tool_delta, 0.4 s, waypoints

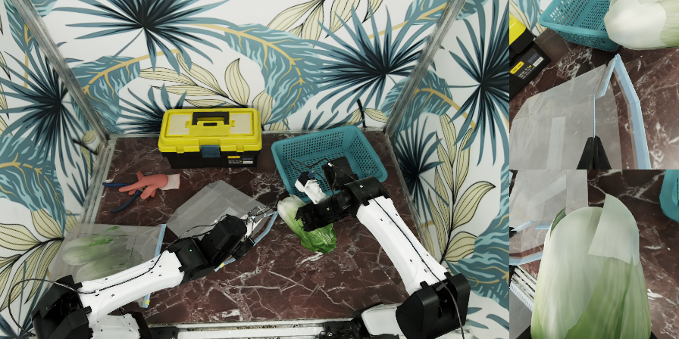R 140 792 363, -49 87 9, 79 40 46, 61. L -20 817 356, 41 63 66, 68 27 -68, 1. Camera 996, 0 83 56, 100 -1 0

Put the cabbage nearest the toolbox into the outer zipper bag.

R455453495512497489494 L500500500500500500499
